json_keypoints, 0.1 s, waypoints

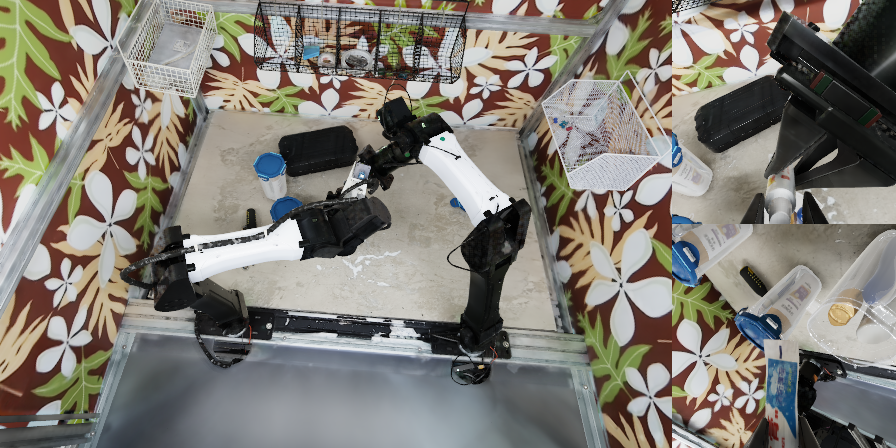R 307 32 238, -16 70 -70, -50 -66 -56, 17. L 268 33 268, 91 -5 -40, -14 -97 -19, 21. Camera -178 43 944, 47 2 -88, 7 -100 2
{"right": {"points": [325.7, -52.0, 321.3, 315.8, 44.3, 248.1, 297.5, 19.9, 227.7]}, "left": {"points": [158.7, 38.7, 316.5, 265.6, 12.7, 264.3, 271.3, 53.0, 272.2]}}

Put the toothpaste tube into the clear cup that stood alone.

{"right": {"points": [326.3, -51.9, 321.0, 315.4, 43.5, 247.1, 298.7, 21.3, 228.4]}, "left": {"points": [158.7, 40.1, 316.1, 266.4, 18.0, 265.3, 270.9, 49.2, 271.6]}}
